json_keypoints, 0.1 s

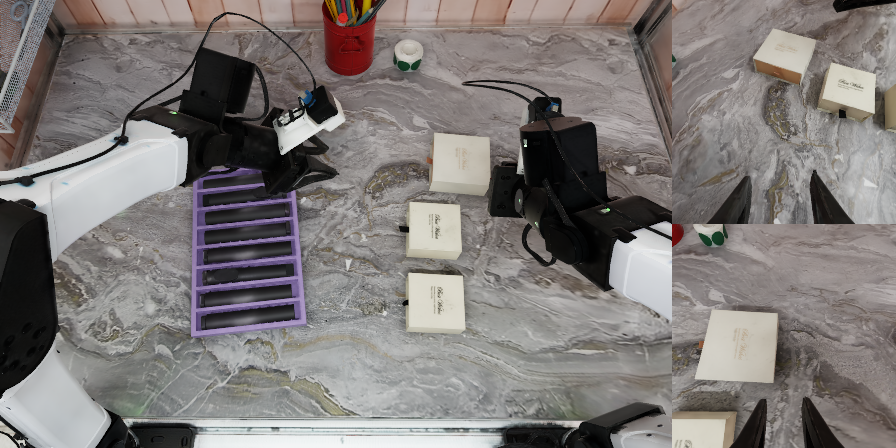R 359 -236 106, 68 -5 -73, -6 -100 1, 27. L 385 33 110, 19 -77 -61, -97 -26 3, 43. Camera 29 8 693, 40 1 -92, 0 -100 -1
{"right": {"points": [277.3, -229.4, 193.5, 360.8, -212.3, 105.8, 357.8, -259.3, 106.5]}, "left": {"points": [362.8, 125.9, 183.2, 355.0, 25.2, 111.2, 415.7, 41.6, 109.2]}}

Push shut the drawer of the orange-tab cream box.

{"right": {"points": [270.7, -238.3, 219.1, 361.1, -218.5, 139.3, 359.0, -265.1, 138.9]}, "left": {"points": [343.5, 158.8, 201.4, 347.4, 58.6, 128.3, 406.0, 81.5, 127.1]}}
